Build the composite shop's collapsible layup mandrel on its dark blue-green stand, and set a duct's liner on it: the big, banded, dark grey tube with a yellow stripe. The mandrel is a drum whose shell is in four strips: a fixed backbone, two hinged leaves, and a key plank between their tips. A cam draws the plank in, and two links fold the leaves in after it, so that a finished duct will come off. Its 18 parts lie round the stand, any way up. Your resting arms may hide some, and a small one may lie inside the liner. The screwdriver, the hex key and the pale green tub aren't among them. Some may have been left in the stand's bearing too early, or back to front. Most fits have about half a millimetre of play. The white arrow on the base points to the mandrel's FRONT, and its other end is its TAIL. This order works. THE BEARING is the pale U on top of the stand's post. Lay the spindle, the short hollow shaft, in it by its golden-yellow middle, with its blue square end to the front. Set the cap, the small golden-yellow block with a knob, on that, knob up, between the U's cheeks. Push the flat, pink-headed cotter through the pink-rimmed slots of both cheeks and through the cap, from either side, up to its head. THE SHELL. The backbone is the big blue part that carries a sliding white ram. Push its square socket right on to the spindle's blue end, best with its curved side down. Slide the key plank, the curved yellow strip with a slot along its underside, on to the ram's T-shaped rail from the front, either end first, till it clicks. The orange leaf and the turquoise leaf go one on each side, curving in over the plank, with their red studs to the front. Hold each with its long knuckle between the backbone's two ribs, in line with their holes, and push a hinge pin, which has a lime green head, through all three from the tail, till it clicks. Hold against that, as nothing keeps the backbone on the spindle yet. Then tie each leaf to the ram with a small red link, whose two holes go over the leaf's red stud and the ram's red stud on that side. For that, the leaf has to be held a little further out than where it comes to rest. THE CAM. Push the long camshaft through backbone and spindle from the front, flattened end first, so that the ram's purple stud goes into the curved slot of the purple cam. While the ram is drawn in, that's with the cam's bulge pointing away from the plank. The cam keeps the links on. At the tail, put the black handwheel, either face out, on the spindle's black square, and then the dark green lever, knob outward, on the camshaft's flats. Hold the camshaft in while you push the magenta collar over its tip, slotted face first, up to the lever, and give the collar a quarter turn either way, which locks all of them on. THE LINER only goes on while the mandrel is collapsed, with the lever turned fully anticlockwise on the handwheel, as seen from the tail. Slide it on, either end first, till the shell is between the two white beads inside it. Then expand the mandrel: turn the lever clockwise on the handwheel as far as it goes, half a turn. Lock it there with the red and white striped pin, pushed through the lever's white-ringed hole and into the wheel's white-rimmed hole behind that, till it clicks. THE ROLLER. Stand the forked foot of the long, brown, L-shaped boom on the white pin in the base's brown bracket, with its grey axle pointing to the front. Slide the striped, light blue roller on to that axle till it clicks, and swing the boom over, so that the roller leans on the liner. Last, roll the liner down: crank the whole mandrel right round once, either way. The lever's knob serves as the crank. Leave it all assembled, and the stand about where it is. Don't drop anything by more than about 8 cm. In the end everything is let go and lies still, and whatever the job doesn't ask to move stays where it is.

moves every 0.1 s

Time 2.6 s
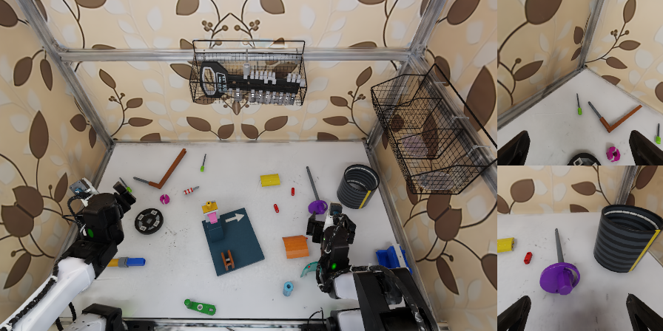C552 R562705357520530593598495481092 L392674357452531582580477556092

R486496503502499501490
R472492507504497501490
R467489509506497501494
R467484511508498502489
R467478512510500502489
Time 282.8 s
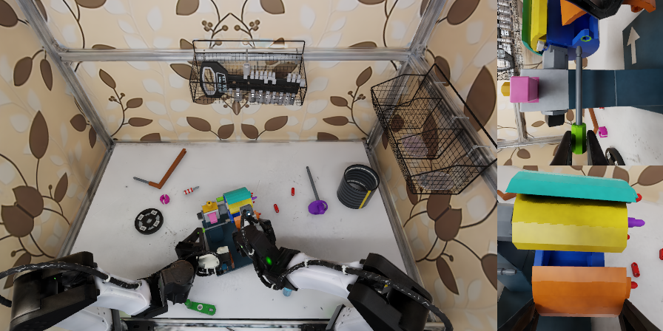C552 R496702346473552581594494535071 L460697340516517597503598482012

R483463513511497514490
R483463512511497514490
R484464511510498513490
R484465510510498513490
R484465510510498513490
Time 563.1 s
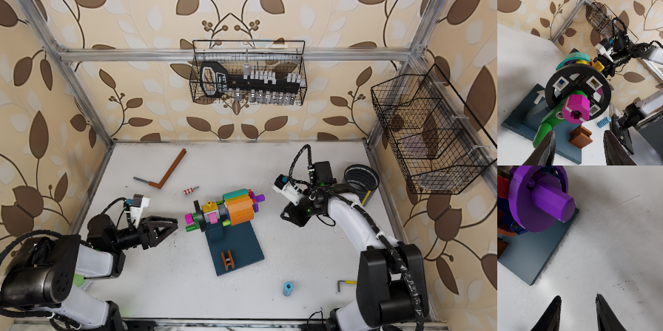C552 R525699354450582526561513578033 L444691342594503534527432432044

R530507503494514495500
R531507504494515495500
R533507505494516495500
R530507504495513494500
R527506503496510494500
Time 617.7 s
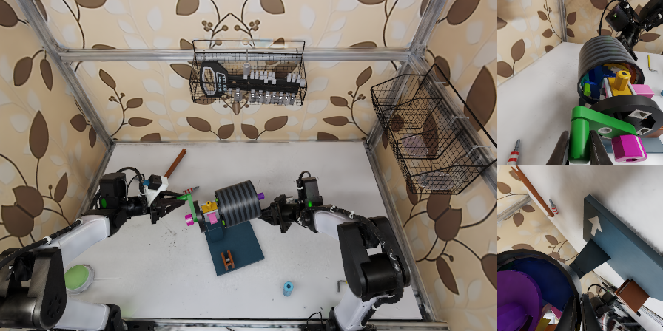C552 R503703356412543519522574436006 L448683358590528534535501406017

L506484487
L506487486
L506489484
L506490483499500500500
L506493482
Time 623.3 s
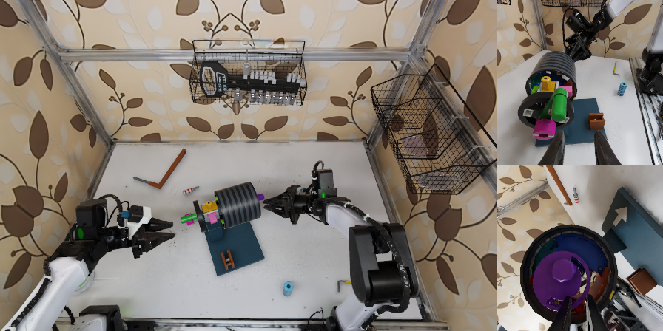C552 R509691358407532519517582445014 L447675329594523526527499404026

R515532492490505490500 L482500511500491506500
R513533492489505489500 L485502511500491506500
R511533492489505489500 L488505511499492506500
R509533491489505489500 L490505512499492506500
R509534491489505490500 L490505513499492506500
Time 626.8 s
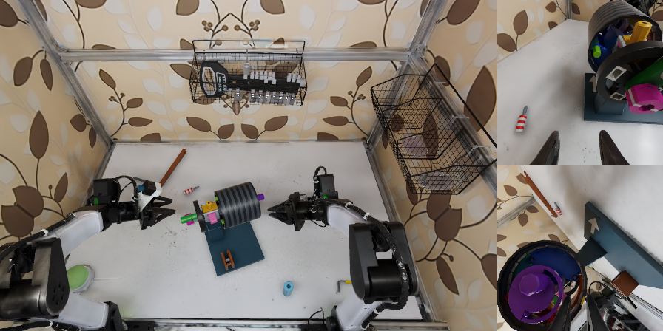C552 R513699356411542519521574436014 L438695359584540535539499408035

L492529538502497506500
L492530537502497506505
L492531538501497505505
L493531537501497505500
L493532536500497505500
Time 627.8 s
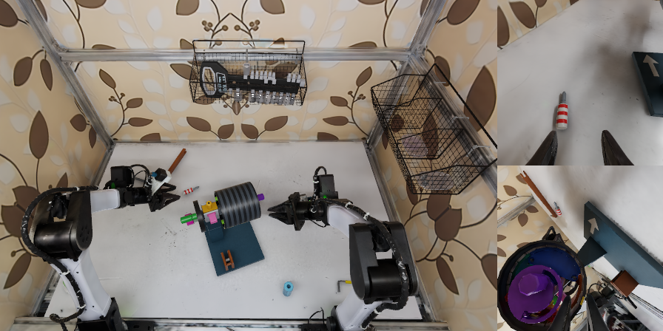C552 R513699356411542519521574436014 L433713384578547540545502410040

L499521515499498501500
L499522512498498501500
L500519510498498501500
L500516509
L501515508
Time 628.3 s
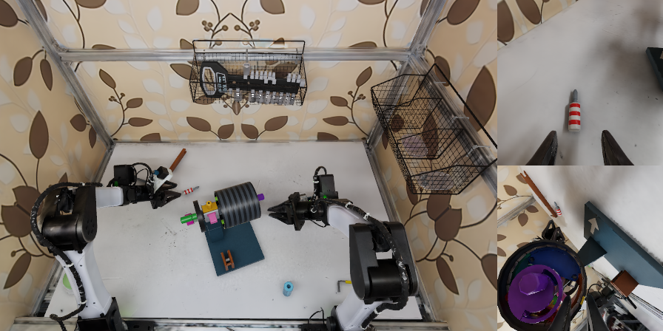C552 R513699356411542519521574436014 L432717389577548541546503411040

L501516507498499501500
L501517507497499501500
L501517505497499501500
L501516502497499501500
L502514499497499501500
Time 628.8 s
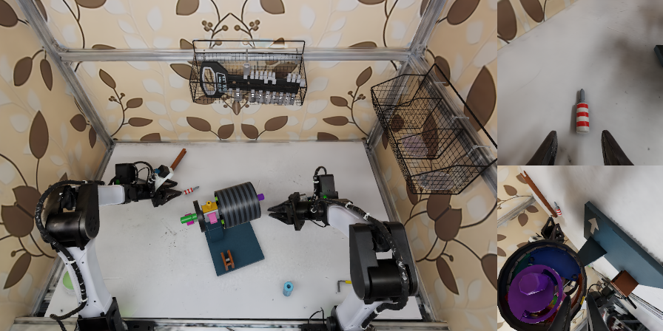C552 R513699356411542519521574436014 L431719392577548542546503411040

L502513499497499501500
L502512499
L502512499
L502511498
L501507499
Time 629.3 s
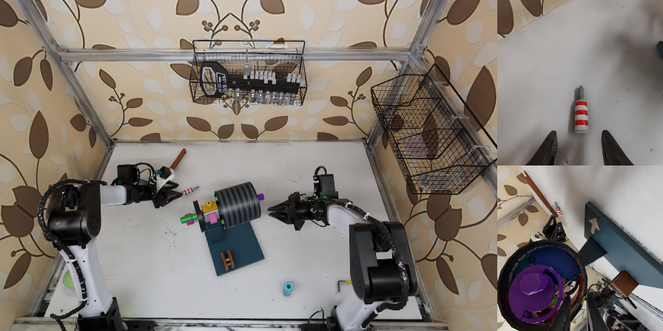C552 R513699356411542519521574436014 L432721391576550541547502412040

L500503499
hold
L500502499
L500502498
L500502498
L500502498
L500502498
L500502498
L500502498
L500502498
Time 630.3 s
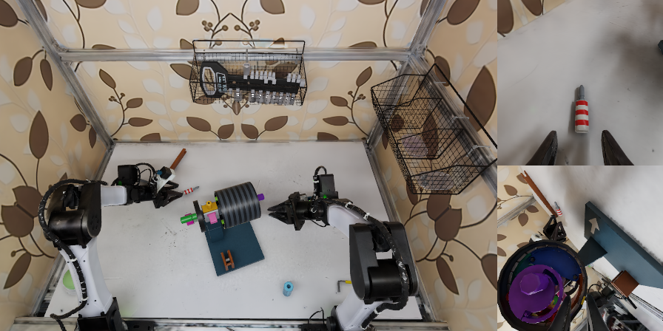C552 R513699356411542519521574436014 L432722392576550541547502412040

hold
hold
hold
hold
L504504503500501500485
L508509506500501500485
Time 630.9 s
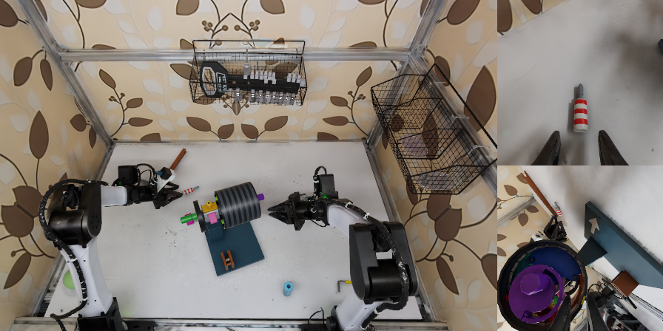C552 R513699356411542519521574436014 L432723391576550541547501412030

L512512508500501500492
L514508511
L511501513
L509497514504500500500
L505497512
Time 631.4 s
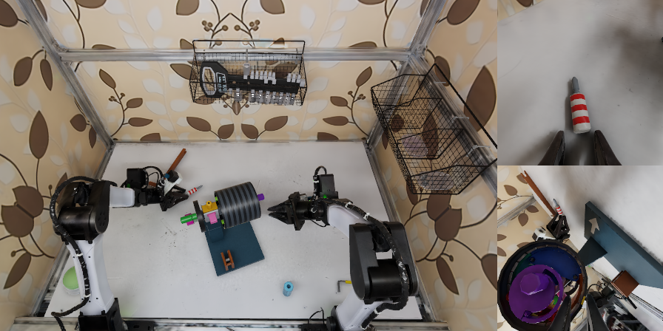C552 R513699356411542519521574436014 L437728392577550539545499411026

L503497510
L502497508
L501498507
L501498507501499500475
L501497507501499501475
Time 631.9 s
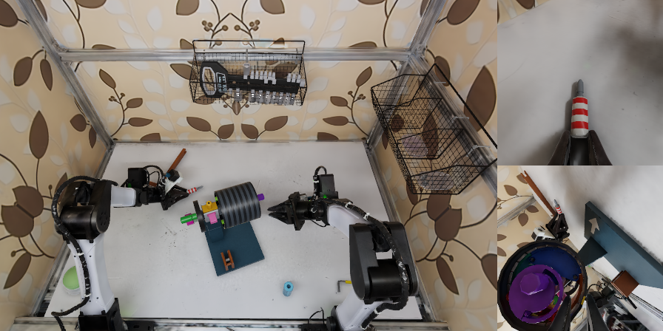C552 R513699356411542519521574436014 L437728393577550539546500411015

L501497505501499501486
L501498504501500501486
L500498502501500500486
L500491500500500500490
L500485498498500500490
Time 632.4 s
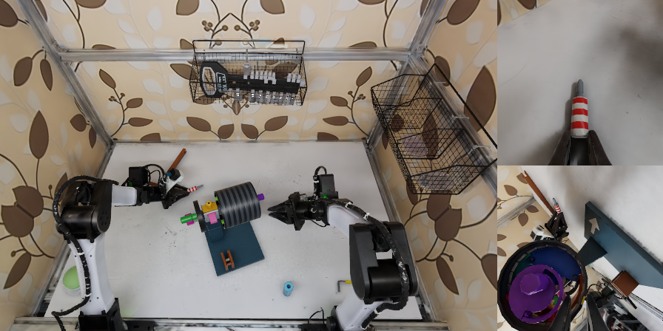C552 R513699356411542519521574436014 L438728394576551540546500411015

L500472499499500500490
L500459500501500500490
L500460501
L500465503504501499490
L500476502503501499490
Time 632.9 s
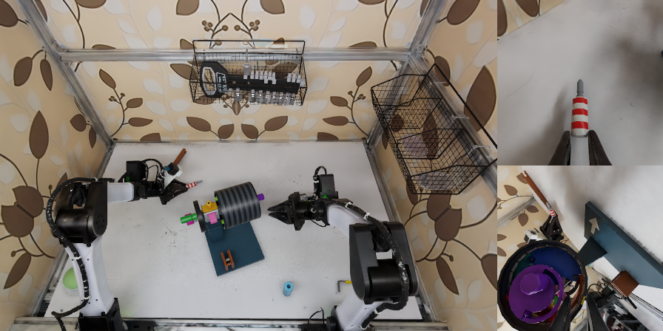C552 R513699356411542519521574436014 L438721395576551540546499411015

L500485498
L500486498
L500485499
L500485500503501499490
L500486500504501499490
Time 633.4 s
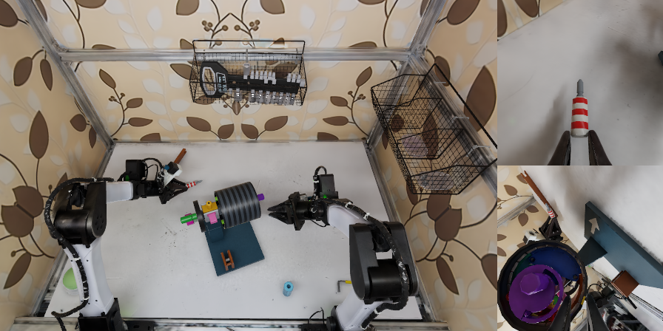C552 R513699356411542519521574436014 L438719394576551539546499411015

L501491500503501499490
L501497499
L501501498
L500502498
L501503499
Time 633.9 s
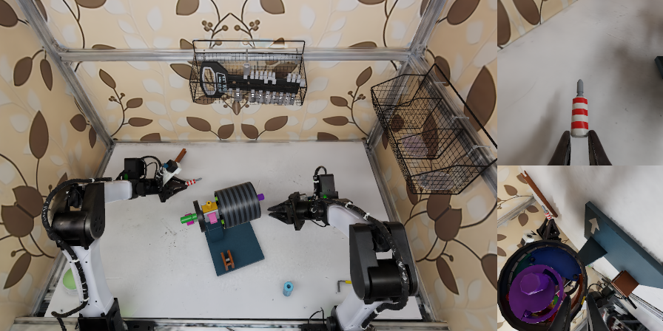C552 R513699356411542519521574436014 L438717394577550540546500411015

L500503499
L500503499
L500503499
L500503499
L500503499
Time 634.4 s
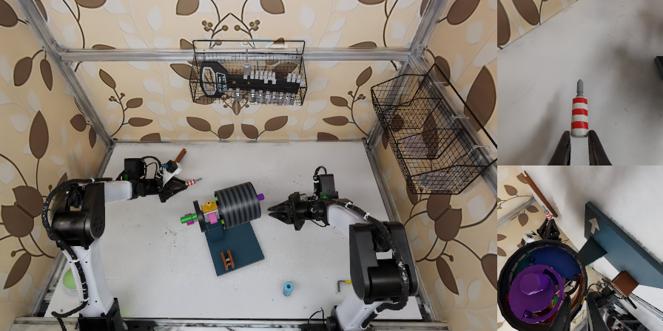C552 R513699356411542519521574436014 L438717394577550540545501411015

L500502500
L500502500
L500502500
L500502500
L497491482503501504490
L495479465506502507490
L496465452508502508490
L496452454512502508490
L496452456513502508490
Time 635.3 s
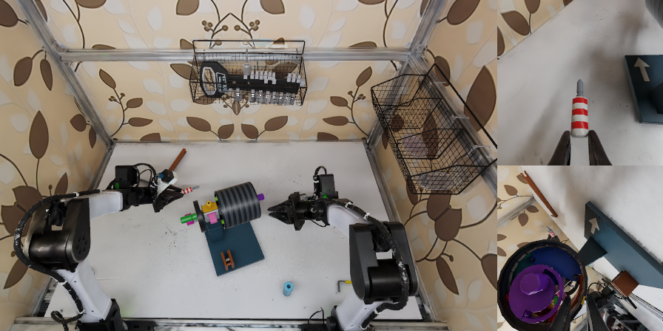C552 R513699356411542519521574436013 L438706378576550541541511410015

L496461453510501507490
L494467451509500507490
L493468451509499507490
L492469451510498507490
L493471450511497507490
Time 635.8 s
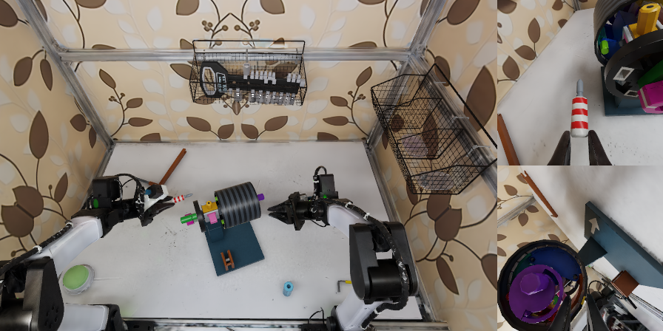C552 R513699356411542519521574436013 L438689358575546548538530412015

L496482453509498507490
L498492459507498506490
L499500468504499506490
L498506480500498504490
L501506484499498504490
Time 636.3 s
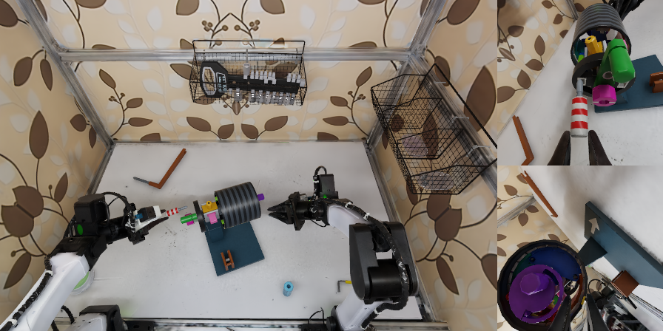C552 R513699356411542519521574436013 L438682344573542554536543417015

L503507486499499504490
L504507485500499504490
L503505488500498504490
L501506492499498503490
L502506496498498503490
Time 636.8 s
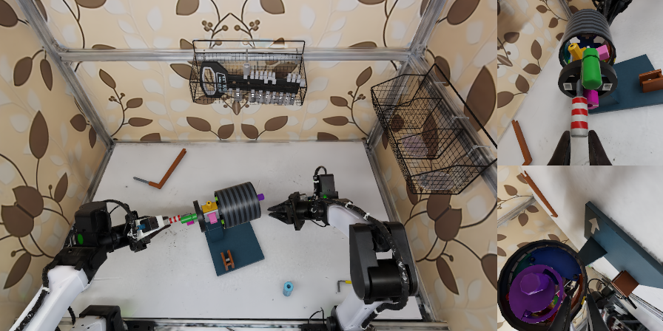C552 R513699356411542519521574436013 L440682339574542553532547418015

L503507498498498502490
L505507498498498502490
L505506499498498501490
L503503501499497501490
L501501503499497501490
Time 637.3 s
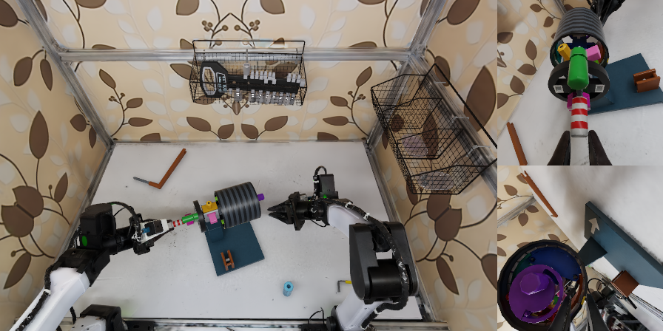C552 R513699356411542519521574436013 L443684337574544551530547417015

L500501503499497500490
L499500502
L499500502
L499500502
L499500502
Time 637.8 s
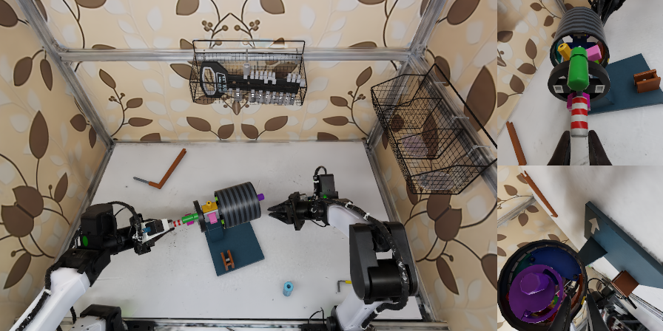C552 R513699356411542519521574436013 L443684337573544552531546417015

L499500502
L499500502
hold
hold
hold
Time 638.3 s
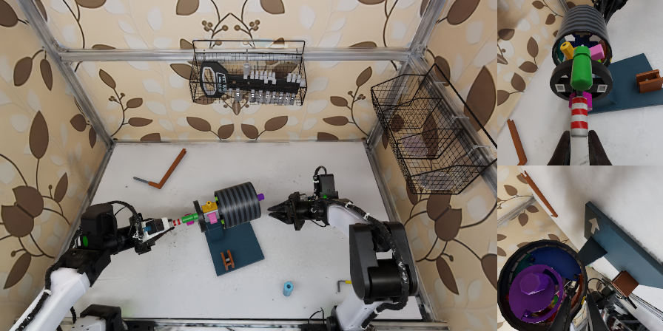C552 R513699356411542519521574436013 L443684338572544553532546417015

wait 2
L500501500
hold
L499502500
L499502500
L500502501
L501501501
L502500502
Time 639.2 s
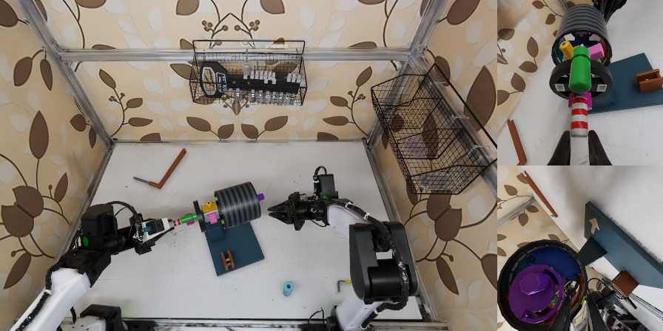C552 R513699356411542519521574436013 L443685338573544553532546417015

L503501502
L503501502
L502501503
L502501503
L502501503
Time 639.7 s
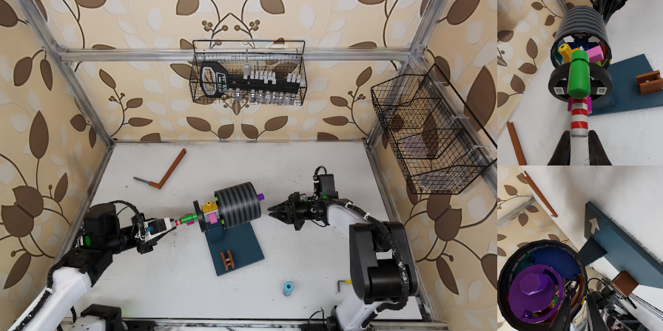C552 R513699356411542519521574436013 L444685338573544553532546417015

L502501503
L503501503
L502502502
L501502502
L501502502
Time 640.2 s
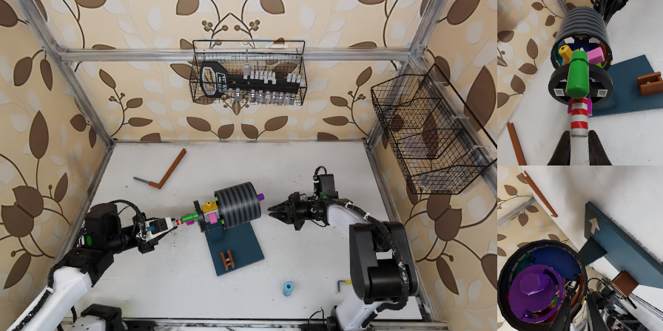C552 R513699356411542519521574436013 L445684338573544553532546417015

L500502502
L500502502
hold
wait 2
L501500501
L503499502
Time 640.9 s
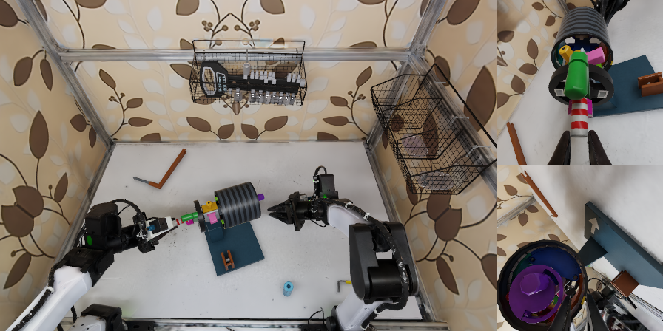C552 R513699356411542519521574436013 L445684339573544553532546417015

L504499502
L505498502
L506498503
L507497503501501500490
L508497503
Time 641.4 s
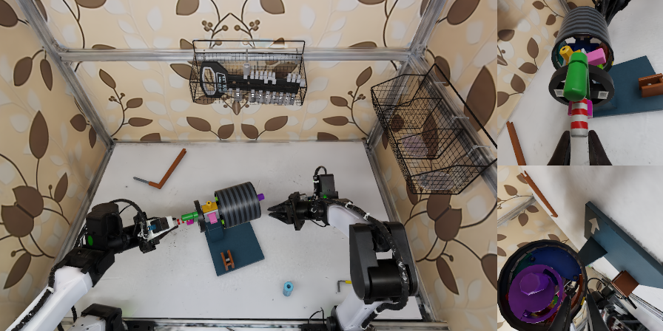C552 R513699356411542519521574436013 L445684339572544553533546417015

L510496503502502499490
L511496503502503499490
L512495503503503499490
L513495504503504499490
L515494504504504499490
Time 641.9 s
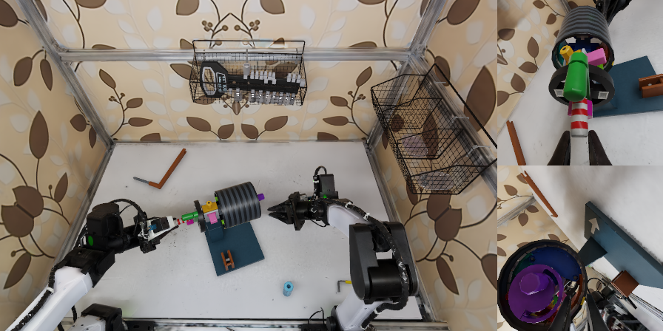C552 R513699356411542519521574436013 L446684339572544554534546418015

L516494503504505499490
L517494503504505498490
L515495503503505499490
L515495503503505499490
L514496503502505499490
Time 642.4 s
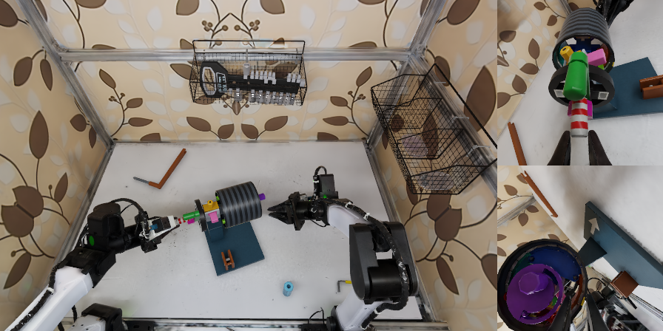C552 R513699356411542519521574436013 L446684339572544554534546418015

L514496502502505499490
L514496502502505499490
L514496502502505499490
L513496502502505498490
L513496502502505498490
L513496502502505498490
L513496502502505498490
L513496502502505498490
L513497502502505498490
L513496502502505498490
L511498501501505500490
L510499500500505502490
L508499500499505503490
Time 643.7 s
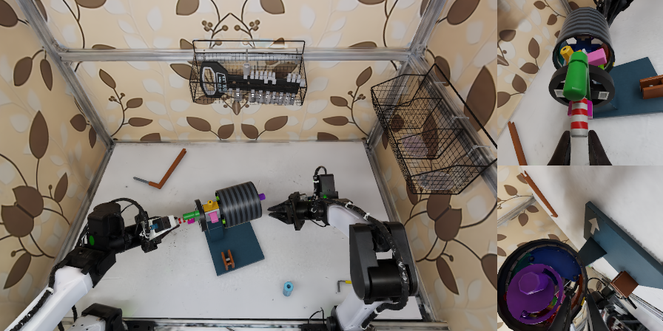C552 R513699356411542519521574436013 L446684339571545554534546418015

L507498500499505504490
L507497500499505504490
L507496500499505504490
L504494500500504504490
L500492500501502504490
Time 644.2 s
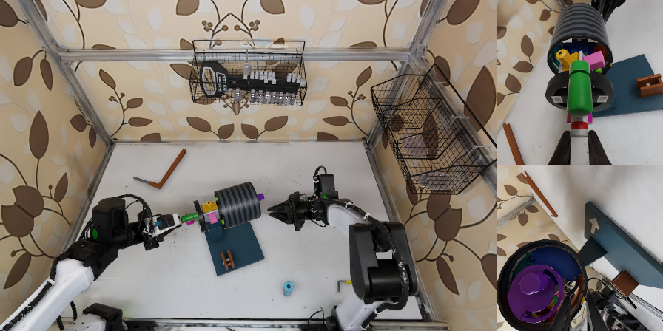C552 R513699356411542519521574436013 L448684340571549551530544415015

L497494499500501504490
L498494499501501503490
L498494499
L499495499
L499495499
